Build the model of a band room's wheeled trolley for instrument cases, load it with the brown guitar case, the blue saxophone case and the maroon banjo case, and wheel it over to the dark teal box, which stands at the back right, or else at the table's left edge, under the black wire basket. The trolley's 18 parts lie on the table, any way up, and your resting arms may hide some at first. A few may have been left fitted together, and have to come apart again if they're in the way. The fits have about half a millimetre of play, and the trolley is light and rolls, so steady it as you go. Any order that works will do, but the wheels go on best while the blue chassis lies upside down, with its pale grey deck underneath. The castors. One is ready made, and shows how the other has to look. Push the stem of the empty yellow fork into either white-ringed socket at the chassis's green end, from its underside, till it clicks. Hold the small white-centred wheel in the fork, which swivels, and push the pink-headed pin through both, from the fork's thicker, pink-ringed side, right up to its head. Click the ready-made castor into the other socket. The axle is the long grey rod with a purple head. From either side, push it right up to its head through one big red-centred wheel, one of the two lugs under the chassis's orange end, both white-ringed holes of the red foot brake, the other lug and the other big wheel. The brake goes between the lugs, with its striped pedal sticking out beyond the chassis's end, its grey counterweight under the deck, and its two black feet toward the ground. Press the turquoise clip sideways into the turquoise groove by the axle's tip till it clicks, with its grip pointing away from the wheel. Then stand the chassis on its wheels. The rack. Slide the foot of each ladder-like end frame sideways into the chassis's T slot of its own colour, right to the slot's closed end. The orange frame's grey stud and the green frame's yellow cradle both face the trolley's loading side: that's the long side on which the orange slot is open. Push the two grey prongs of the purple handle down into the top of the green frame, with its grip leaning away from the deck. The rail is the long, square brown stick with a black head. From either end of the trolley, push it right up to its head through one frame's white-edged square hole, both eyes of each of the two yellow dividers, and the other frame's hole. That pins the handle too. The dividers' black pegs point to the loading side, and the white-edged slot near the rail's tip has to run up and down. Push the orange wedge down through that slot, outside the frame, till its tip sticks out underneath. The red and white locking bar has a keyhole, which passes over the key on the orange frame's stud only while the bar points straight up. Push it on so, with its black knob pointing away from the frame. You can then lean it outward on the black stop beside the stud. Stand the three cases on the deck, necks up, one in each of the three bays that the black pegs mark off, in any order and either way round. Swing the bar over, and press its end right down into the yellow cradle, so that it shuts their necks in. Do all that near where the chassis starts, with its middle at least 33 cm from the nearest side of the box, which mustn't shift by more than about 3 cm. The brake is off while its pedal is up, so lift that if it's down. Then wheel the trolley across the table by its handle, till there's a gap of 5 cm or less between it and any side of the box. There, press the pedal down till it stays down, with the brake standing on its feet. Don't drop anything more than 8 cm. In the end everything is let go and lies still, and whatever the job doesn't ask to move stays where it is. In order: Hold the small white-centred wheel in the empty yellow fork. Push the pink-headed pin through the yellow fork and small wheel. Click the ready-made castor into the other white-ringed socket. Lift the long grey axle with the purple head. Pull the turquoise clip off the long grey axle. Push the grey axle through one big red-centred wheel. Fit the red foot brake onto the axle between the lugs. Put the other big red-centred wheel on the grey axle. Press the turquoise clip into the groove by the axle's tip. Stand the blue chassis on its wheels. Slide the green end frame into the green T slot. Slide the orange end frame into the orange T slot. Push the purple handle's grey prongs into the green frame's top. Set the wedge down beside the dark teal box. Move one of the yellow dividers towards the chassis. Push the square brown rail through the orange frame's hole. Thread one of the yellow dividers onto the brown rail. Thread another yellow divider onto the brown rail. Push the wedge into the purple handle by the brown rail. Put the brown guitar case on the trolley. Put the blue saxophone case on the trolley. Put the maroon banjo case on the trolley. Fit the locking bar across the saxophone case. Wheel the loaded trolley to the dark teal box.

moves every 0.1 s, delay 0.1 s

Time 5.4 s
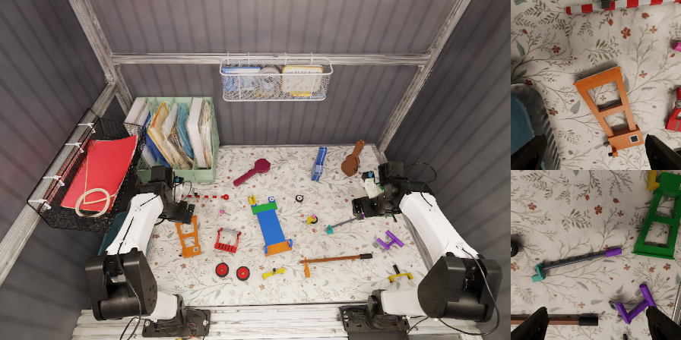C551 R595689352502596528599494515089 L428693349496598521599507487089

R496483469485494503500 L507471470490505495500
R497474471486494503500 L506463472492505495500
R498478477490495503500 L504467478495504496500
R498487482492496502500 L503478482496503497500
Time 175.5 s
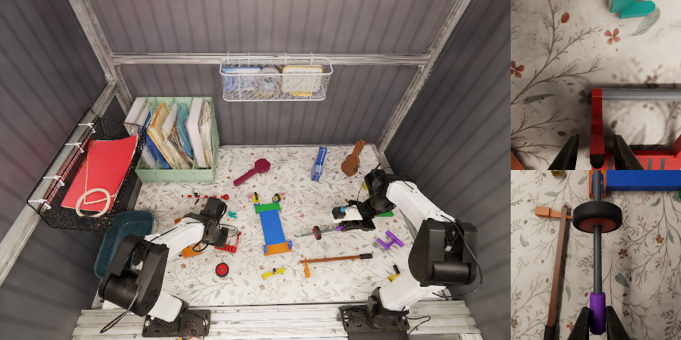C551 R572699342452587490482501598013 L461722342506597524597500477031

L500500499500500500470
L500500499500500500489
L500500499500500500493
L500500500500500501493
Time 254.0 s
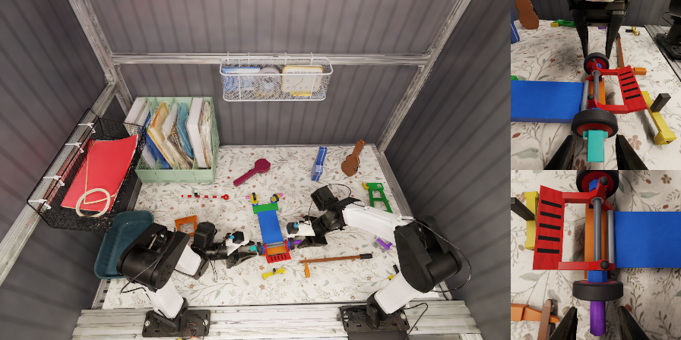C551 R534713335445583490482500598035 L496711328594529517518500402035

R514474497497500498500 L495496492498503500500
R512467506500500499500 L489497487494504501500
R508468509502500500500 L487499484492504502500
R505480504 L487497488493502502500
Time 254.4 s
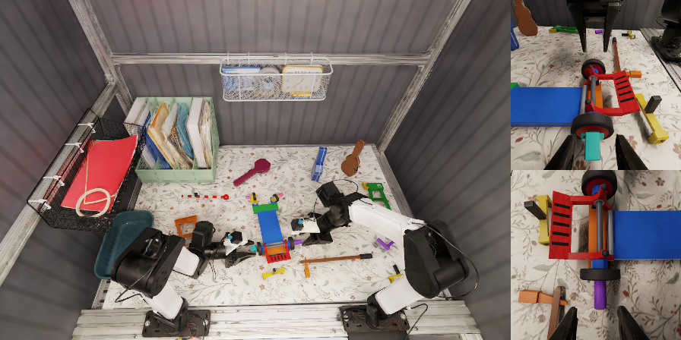C551 R538705336445583491483500599035 L494708327595528515516500401035

R503492498 L489497492495501502500
R502497497 L489494497497500501500
R501497500 L491494500499499500500
R500497501 L493494501
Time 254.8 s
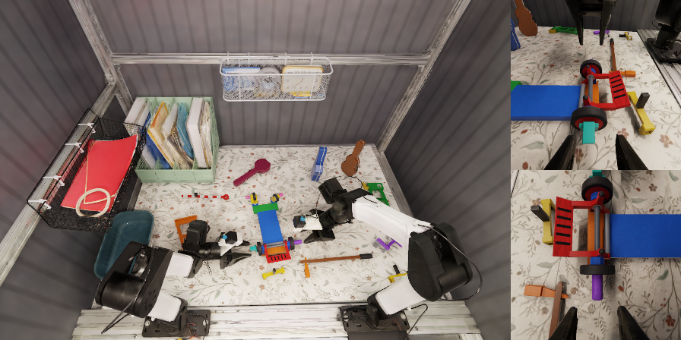C551 R538703336445583490482501598035 L491706326595529515516499401035

R500497502 L494493502500500500500
R500498502 L495492502
L495492503501499500500
L495492503
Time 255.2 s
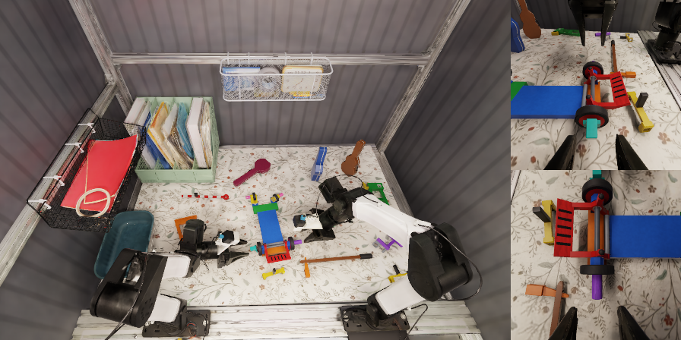C551 R538702336445583490482501598035 L489704326595528516517500401035

L496495503
L498497502
L499498502
L499498502
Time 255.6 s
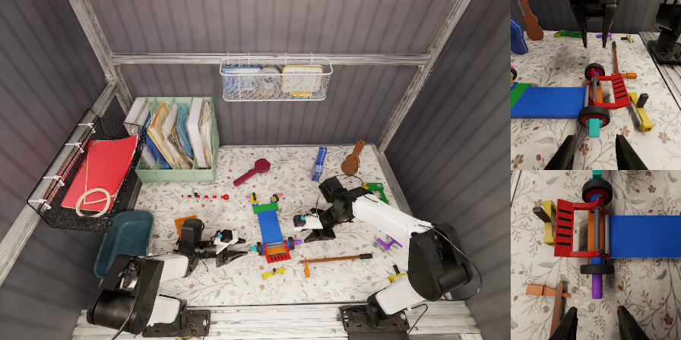C551 R538702336445583490482501598035 L488703326595528517517501402035

L499497502
L499497503
L500497502
hold
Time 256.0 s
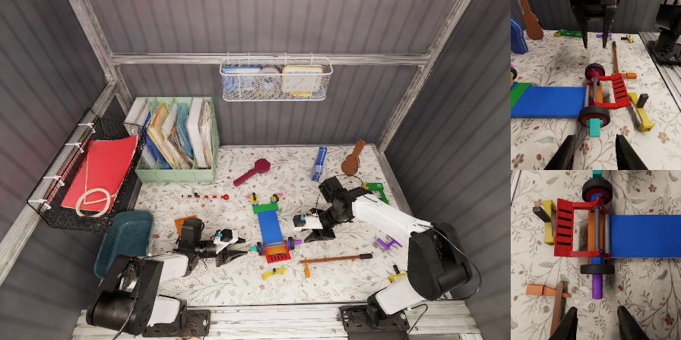C551 R538703336446583489482501598035 L488703327595528517517501402035

hold
hold
hold
hold
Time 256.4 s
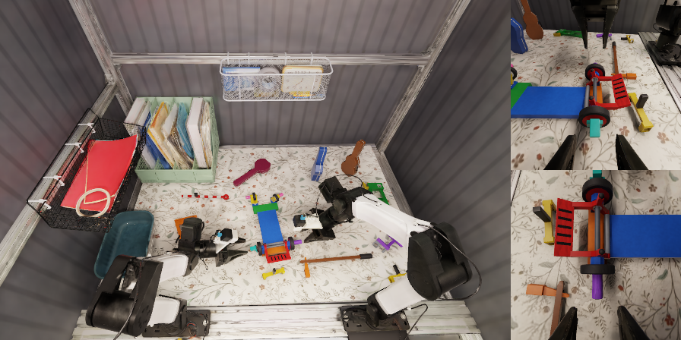C551 R538703336446583489482501598035 L488703327595528517517500401035

R501499501497507496540
R502499501493513492540
R500496502491518489535
R499495502491521488514
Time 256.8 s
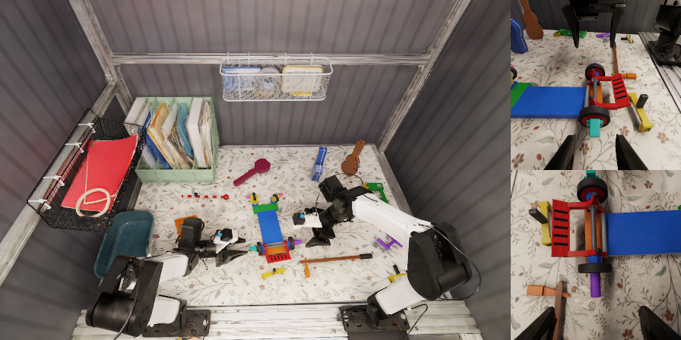C551 R539701337448585491491505599081 L488703327595528517517500401035

R497494501491522487508
R497494501491524487500
R497493502492525487500
R497493502493525487500
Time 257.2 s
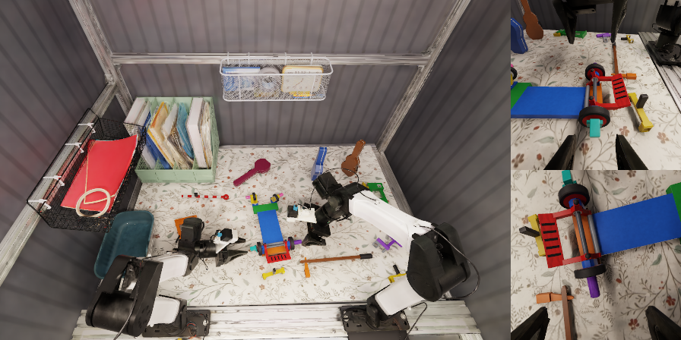C551 R536698338454589494510512599088 L488703327595528517517500401035

R497493502494526488500
R497492502495526489500
R496492504496527490500
R495492505497527490500
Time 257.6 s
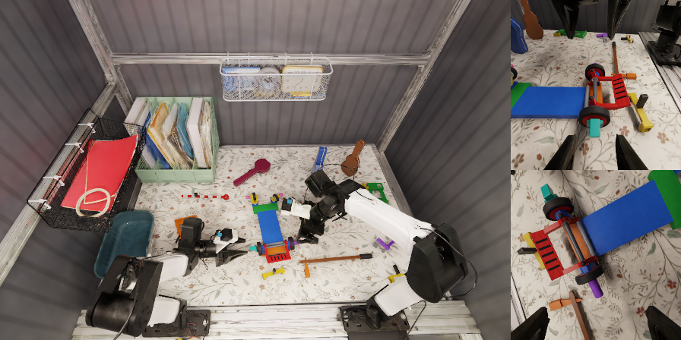C551 R534695339462592498532515593088 L488703327595528517517500401035

R494496508498527491500
R493500510498527491500
R492506511499527491500
R490509513500527492500
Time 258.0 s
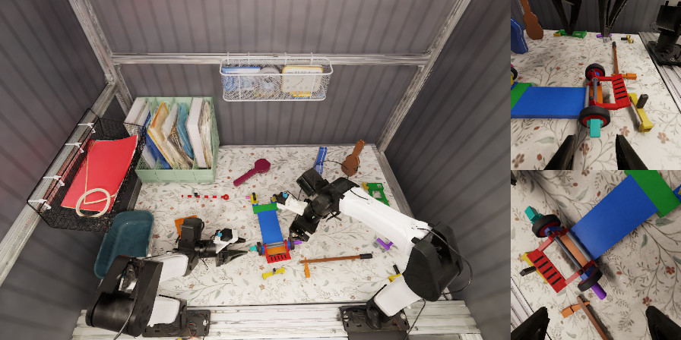C551 R531694340469595503553515583088 L488703327595528517517500401035

R489512514501527492500
R487512517502528493500
R485512518504527494500
R484512517505527495500
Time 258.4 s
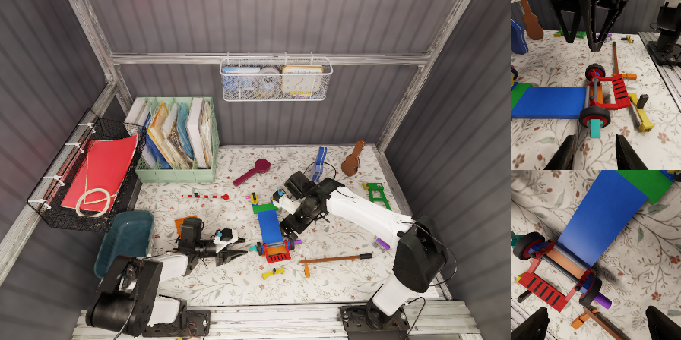C551 R527699342478597505572513569088 L488703327595528517517500402035

R485511516506526496500
R485511516506525496500
R485510517507524497500
R484509516508523497500
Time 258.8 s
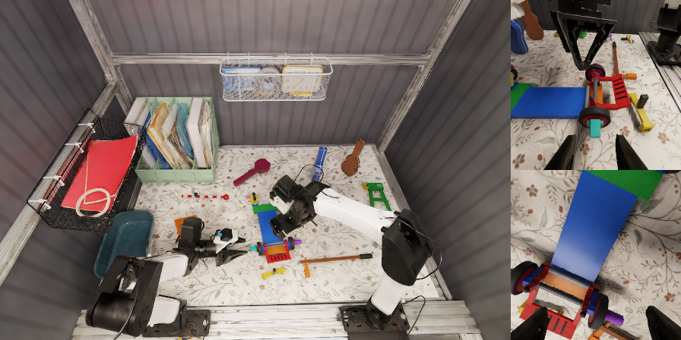C551 R523703344484598509584509554088 L488703327595528517517500402035

R485509515508523498500
R485509514509523498500
R485509514509523499500
R486508514509522499500
